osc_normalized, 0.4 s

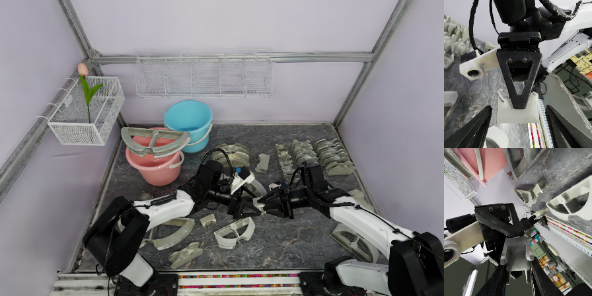R 198 -76 180, -8 97 -24, -53 -25 -81, 32. L 201 -54 178, -20 -95 -24, -85 5 52, 78. Camera -122 62 864, 64 -1 -77, -1 -100 0

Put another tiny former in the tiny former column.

[-0.009, -0.039, -0.013, -0.004, 0.003, 0.001, 1.00, 0.038, 0.190, 0.029, 0.026, 0.027, 0.022, -0.72]
